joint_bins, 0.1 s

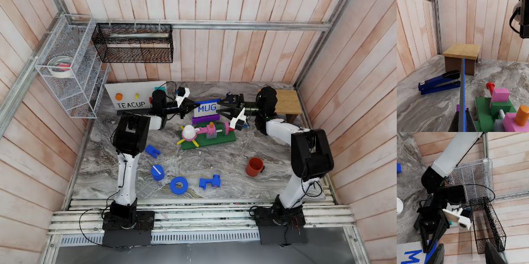R joints 11 101 60 41 -73 -80, 378 -66 259, 10 100 -1, 19 -1 98, 44. L joints -14 132 80 53 66 -2, 481 21 153, 16 -99 -1, -99 -16 2, 5. Camera -180 50 950, 54 -3 -84, -3 -100 2

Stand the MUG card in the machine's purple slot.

128 128 128 128 128 128 123 128 129 128 129 128 128 1
